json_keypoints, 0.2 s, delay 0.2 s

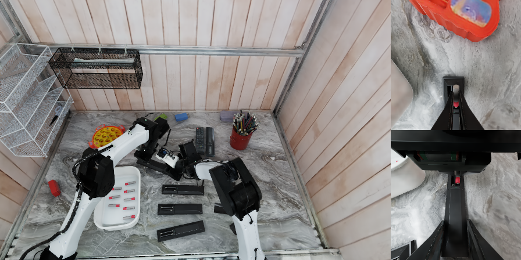R 401 16 19, 27 72 -64, 94 -35 1, 40. L 445 120 28, 10 29 -95, 94 -35 -1, 9. Camera -86 -97 879, 64 -1 -77, 2 -100 3
{"right": {"points": [368.8, -69.9, 96.5, 373.2, 26.6, 19.1, 429.6, 5.6, 19.6]}, "left": {"points": [433.2, 85.1, 142.6, 459.0, 114.7, 28.3, 431.4, 125.0, 28.5]}}

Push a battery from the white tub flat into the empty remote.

{"right": {"points": [369.3, -70.0, 97.2, 379.6, 24.8, 20.5, 424.8, 8.1, 21.1]}, "left": {"points": [429.4, 75.1, 144.4, 451.4, 105.7, 30.0, 432.6, 112.7, 30.1]}}
